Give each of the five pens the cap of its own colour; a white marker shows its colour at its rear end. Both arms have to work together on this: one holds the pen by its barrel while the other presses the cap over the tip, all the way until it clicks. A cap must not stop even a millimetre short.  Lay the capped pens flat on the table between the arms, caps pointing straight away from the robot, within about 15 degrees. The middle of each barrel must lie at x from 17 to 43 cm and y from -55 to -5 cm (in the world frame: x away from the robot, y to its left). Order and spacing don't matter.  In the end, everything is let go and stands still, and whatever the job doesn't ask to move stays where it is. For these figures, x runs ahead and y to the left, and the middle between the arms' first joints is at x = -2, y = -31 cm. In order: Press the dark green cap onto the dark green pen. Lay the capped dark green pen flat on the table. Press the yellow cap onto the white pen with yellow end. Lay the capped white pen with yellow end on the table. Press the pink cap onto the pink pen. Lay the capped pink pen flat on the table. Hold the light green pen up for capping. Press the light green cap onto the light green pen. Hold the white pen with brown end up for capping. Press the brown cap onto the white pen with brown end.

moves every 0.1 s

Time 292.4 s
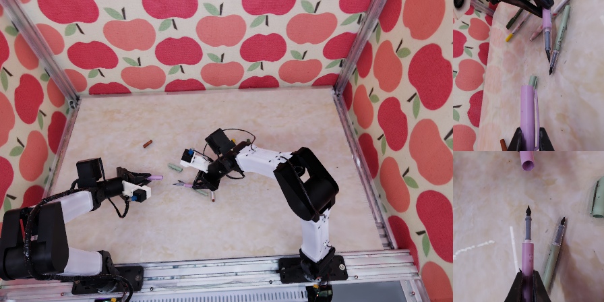C558 R471715353428568488514531594010 L439709357575544550499576435016

R491481503501498506491
R492483503502498505491
R494487502502499504491
R498493500
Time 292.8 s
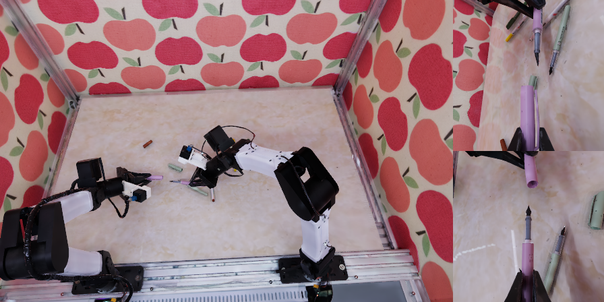C558 R469712353425566488512531594010 L439709357575544550499576435016

R499495500
R500496500
R500496500
R500496500
R500497500
R500497500
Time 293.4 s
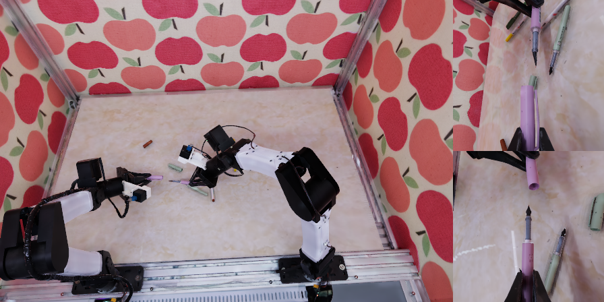C558 R469711353425565488511531594010 L439709357575544550499576435016

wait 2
R500502500
R501503500
R501503499
R501503499
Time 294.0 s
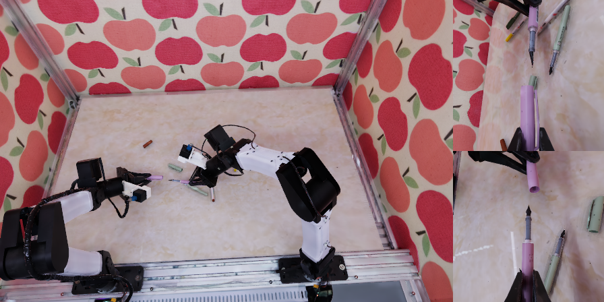C558 R469710354425565488511530595010 L439709357575544550499576435016

R501502500
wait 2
L503500499500502500490
L506501497
L509501496500504500490
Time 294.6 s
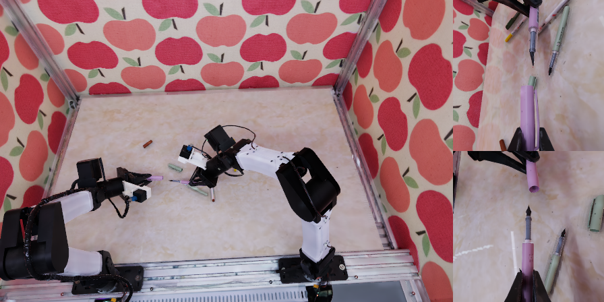C558 R469711353425565488511530595010 L440710357575544549498576435016

L511501496500505500490
L512500497501505500490
L512500497501505500490
L511500497501505500490
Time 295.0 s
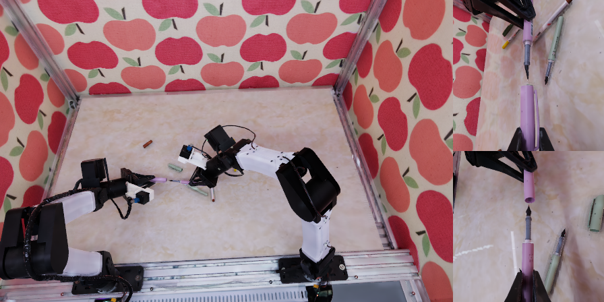C558 R469711353425565488511530595010 L443710356577544546496576435016

L510500497501504500490
L511500497501504500490
L513500496501505500490
L510500496500504500490
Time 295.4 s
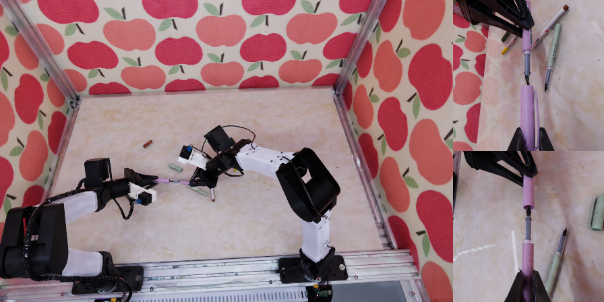C558 R469711353425565487511531594010 L446710355579544544493576436016

L506501497
L503501498
L503501498
L503501498
L503501498
L502501498
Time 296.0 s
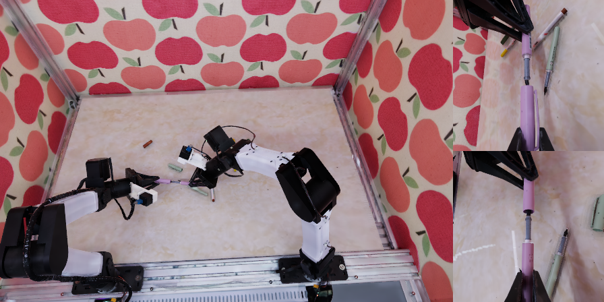C558 R469711353425565487511531594010 L447710355579544543492576436016

L502501499
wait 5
R497500502 L504501499
R495500502 L507501499
R493500502 L509501499
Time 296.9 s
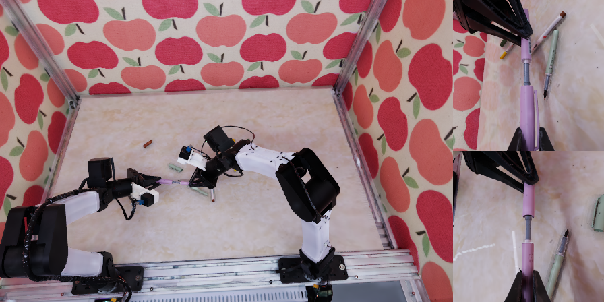C558 R469711352425565487511531594010 L448710354580544542491577436016

R491500503 L509501498
R490500504 L508500499
R489500504 L508500499
R489499504 L509499499
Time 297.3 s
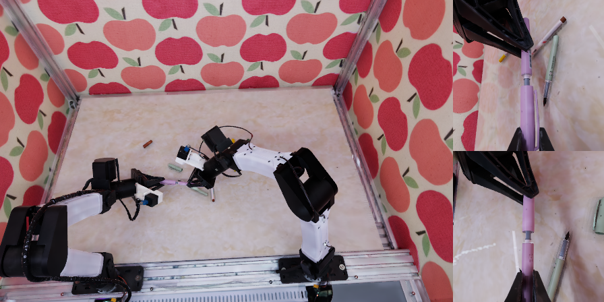C558 R467711353425565487512532594010 L451710354580544541491576435016

R489499505 L509499498
R488500505 L511499498
R486499505 L513499498
R484498506 L517498499
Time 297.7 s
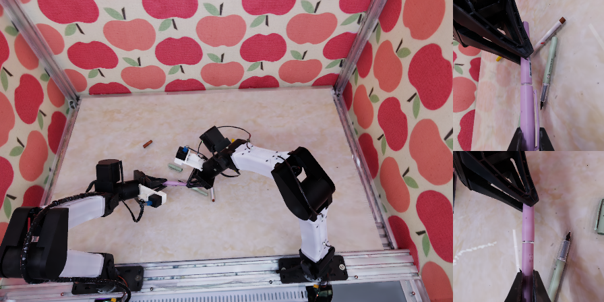C558 R467712352427567486512533594010 L453712353578546543492574434016

R480496507503500502491 L520494499502501499490
R476493508503500504491 L524491498503503497490
R473492507504499505491 L526489496504504496490
R472490506504499506491 L527486495505507495490
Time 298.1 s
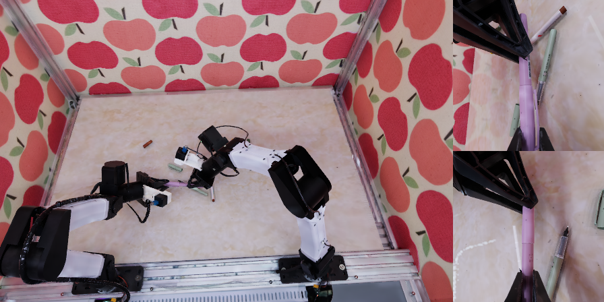C558 R467715353430570485514534593010 L454715354572551546493572431016

R470487506505499508491 L528483495506509494490
R470485506506499509491 L528481494507511493490
R470485505506499510491 L527480493507512492490
R470484505505498510491 L527479493507513492490
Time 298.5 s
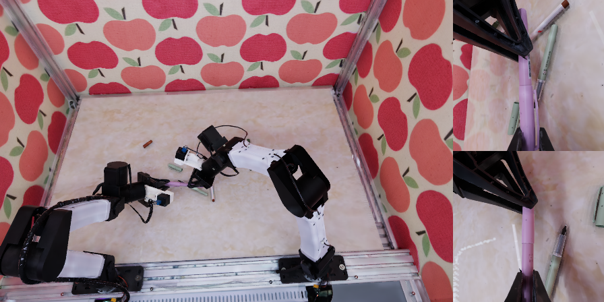C558 R468715354431571486515534593010 L454715355570553548494572431016

R470484504505498510491 L527479492507513491490
R470484504505498510491 L527479492507513491490
R470484504506498510491 L527479492507513491490
R470484504506498510491 L527479492507513491490
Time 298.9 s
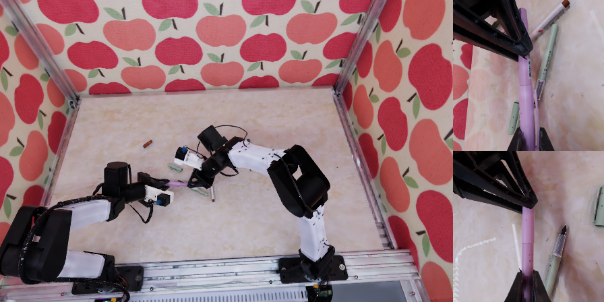C558 R468715354431571486515534593010 L454715355570553549494572431016

R470484504506498510491 L527479492506513491490
R476484503506498510491 L518479493506513491490
R483484503505498510491 L508479494506513491490
R487484502505498510491 L501479495506514491490
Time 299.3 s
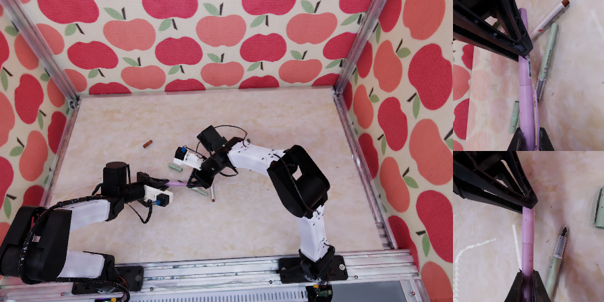C558 R467715354430570486515534593010 L453715355571552548493573432016

R494485501505498510491 L496480495505513491490
R497487500505497509491 L501482495504512492490
R499488498503497506491 L506485494503510493490
R500490500503498505491 L507487495502508494490
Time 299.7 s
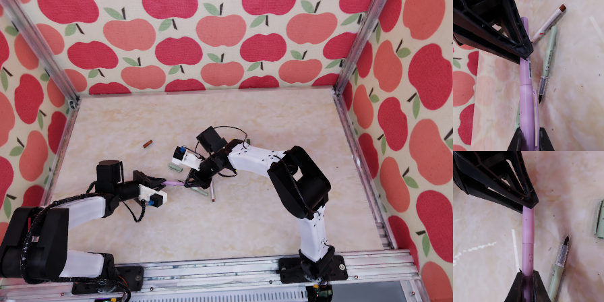C558 R465714353427567487513532594010 L451713354575549545492575434016

R500491500503498504491 L507488496502506494490
R500491500503498504491 L506489497502506494490
R500491501503498504491 L506489497502506494490
R500491501503498504491 L506489497502505495490
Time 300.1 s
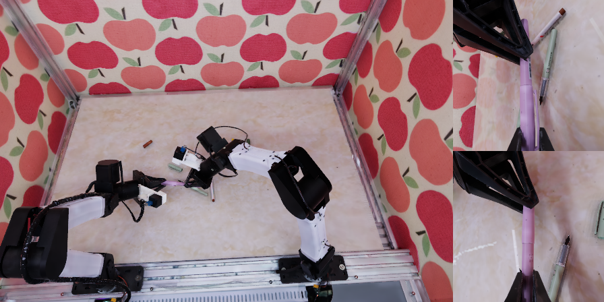C558 R465713353427567487512532594010 L452712354576547544491576435016

R499493501503498503491 L506491497501505495490
R499495501502499502491 L505494497500503496490
R498497501 L504496498500502497490
R498498500 L503497498
